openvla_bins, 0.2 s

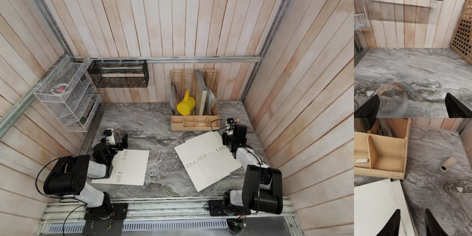R 305 97 920, 4 -20 98, 99 -12 -7, 35. L -350 105 916, 8 -65 76, 99 0 -11, 93. Camera 879, -1 -64 -77

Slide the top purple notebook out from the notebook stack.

128 132 134 101 122 119 51 128 128 128 128 128 128 255
